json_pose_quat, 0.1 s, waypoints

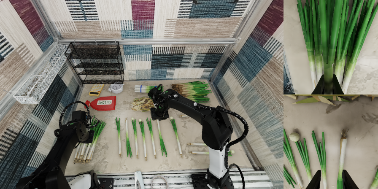R 330 -48 83, 3 14 -99, 4 -99 -13, 36. L 226 375 73, 18 21 -96, -4 -98 -22, 13. Camera -45 51 798, 63 -1 -78, -4 -100 -1
{"right": {"position": [0.330, -0.048, 0.083], "rotation": [0.068, -0.997, -0.020, -0.015], "gripper": 0.036}, "left": {"position": [0.226, 0.375, 0.073], "rotation": [0.107, -0.990, 0.030, -0.088], "gripper": 0.013}}

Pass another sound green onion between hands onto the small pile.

{"right": {"position": [0.325, -0.067, 0.068], "rotation": [-0.006, -1.000, -0.024, 0.008]}, "left": {"position": [0.217, 0.392, 0.075], "rotation": [0.134, -0.986, 0.048, -0.082], "gripper": 0.011}}
